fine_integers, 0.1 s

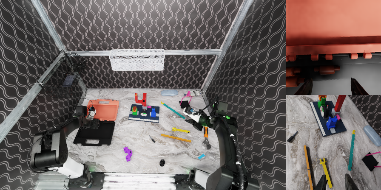R 298 -287 224, 52 54 -66, 84 -47 27, 29. L 342 351 46, 40 -4 -92, -4 -100 3, 60. Camera -82 -44 870, 66 4 -75, 3 -100 -3
29822,-28696,22365,-22528,-15053,-11999,2888,34214,35057,4603,30377,-482,6339,6023

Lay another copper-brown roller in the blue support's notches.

29804,-28675,22380,-22539,-15040,-11983,2844,34562,35701,4768,30651,-197,6958,5962
